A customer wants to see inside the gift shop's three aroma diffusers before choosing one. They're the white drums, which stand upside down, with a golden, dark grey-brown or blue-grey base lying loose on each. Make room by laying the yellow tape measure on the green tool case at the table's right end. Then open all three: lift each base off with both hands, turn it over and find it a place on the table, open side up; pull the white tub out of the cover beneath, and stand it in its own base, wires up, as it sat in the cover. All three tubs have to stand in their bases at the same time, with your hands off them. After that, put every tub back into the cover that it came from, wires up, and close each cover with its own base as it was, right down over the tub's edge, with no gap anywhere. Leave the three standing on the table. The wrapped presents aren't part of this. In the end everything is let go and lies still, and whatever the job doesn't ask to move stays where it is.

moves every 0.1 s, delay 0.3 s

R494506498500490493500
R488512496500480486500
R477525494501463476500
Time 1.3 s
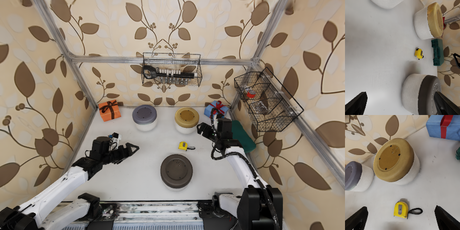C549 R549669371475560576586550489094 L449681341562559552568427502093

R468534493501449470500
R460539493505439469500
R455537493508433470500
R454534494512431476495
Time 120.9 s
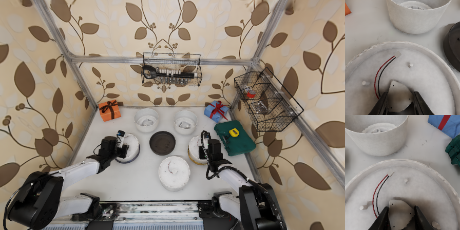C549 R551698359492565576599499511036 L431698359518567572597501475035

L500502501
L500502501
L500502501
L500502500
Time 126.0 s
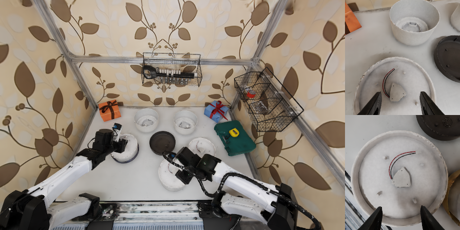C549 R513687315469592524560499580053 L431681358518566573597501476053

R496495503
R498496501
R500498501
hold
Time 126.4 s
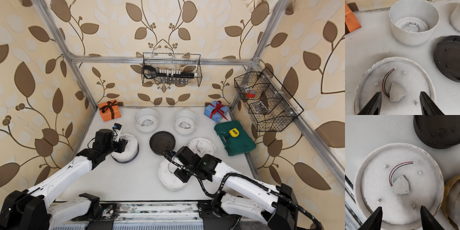C549 R511686317466590528561499579053 L431681358518566573597501476053

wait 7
R494502500501491501500
R488503502502483502500
R483511507503478502500
R480518510503475502500
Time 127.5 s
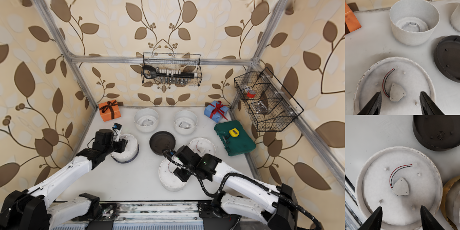C549 R510685318465589528561499579053 L431681358518566573597501476053

R483523508502482501500
R489526504500490501500
R494525499499495501500
R497523498499497501500
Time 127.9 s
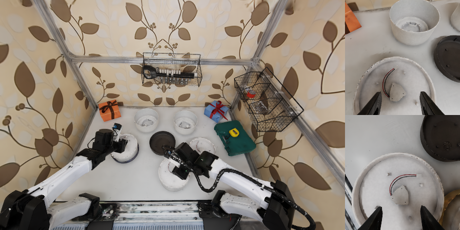C549 R507687321461589524548497588053 L431681358518566573597501476053

R499519497499498500500
R500517496498498499500
R500512496498498499500
R500510496
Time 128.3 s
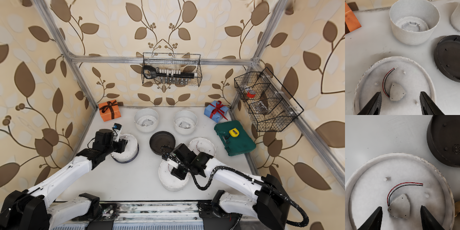C549 R505693321460589522544497590053 L431681358518566573597501476053

R501509496
R501509496
R501509496
R501509495
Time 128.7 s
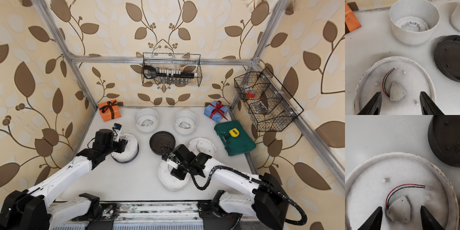C549 R505695322460589522544497590053 L431681358518566573597501476053

R501508495
R501505496
R500501499
hold
hold
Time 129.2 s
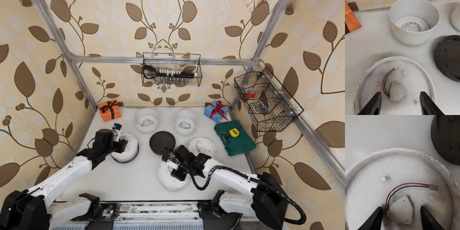C549 R505697321461590521543498590053 L431681358518566573597501476053

hold
hold
R500500500500500500466
R500500500500500500466
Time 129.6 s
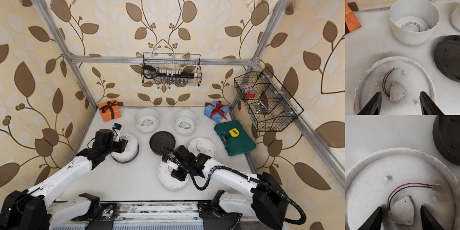C549 R505697320460590520542498591053 L431681358518566573597501476053

R500500500500500500482
R501500501500500500486
R501500500500500500486
R500500500500500500486
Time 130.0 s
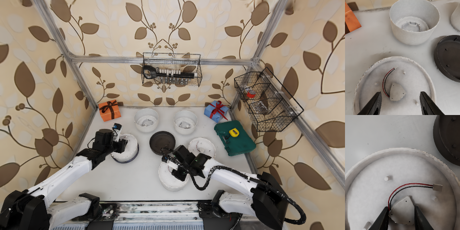C549 R505697320460590520542499591035 L431681358518566573597501476053

R500497500501500501490
R500493501502501502490
R499484502505501505490
R497474503507500508490
R499468501509500509490
R501467500508500509490
